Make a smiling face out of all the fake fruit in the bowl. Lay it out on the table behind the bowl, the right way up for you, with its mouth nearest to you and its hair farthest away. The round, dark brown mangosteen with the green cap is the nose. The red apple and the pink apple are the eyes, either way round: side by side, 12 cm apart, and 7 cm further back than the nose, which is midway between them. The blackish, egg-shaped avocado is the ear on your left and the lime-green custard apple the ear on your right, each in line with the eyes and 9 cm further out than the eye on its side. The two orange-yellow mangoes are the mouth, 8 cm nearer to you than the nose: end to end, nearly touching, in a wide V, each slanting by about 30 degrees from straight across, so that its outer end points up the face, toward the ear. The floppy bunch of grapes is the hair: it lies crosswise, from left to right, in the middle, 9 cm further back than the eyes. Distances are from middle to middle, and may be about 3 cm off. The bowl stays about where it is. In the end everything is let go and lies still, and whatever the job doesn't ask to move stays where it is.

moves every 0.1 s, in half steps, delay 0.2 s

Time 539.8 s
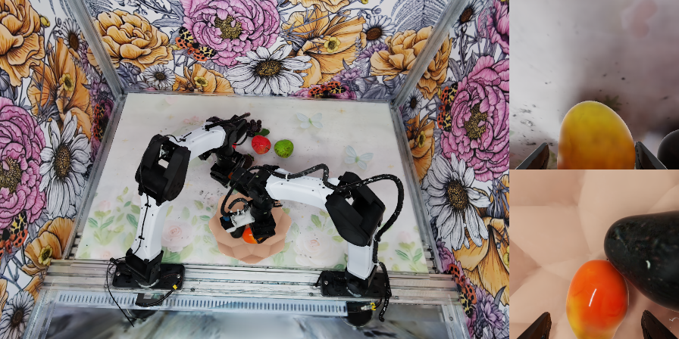C559 R507735334490597476473520594073 L486733385513599491555501583070

R504530492 L466406461546572492505
R506520494 L464430454548578494505
R508516494 L468442457552582492507
R510514492 L474444465556584489500
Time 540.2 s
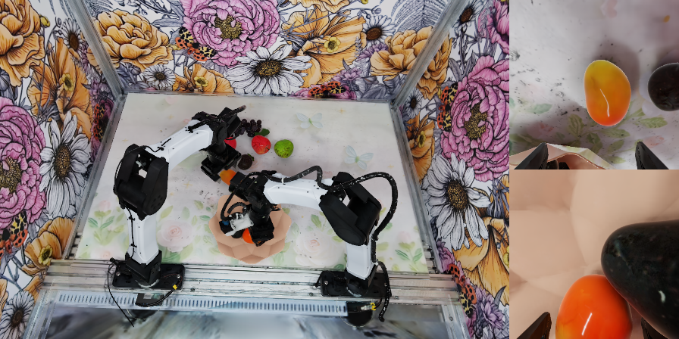C559 R506738334489597477473519594073 L480721376516599501578487562075

R510514492496502496460 L477440471557584487505
R512514491496502496460 L479438473559584487500
R510512492496502496469 L481438473559584487505
R510510492496502496475 L481440471557584487500
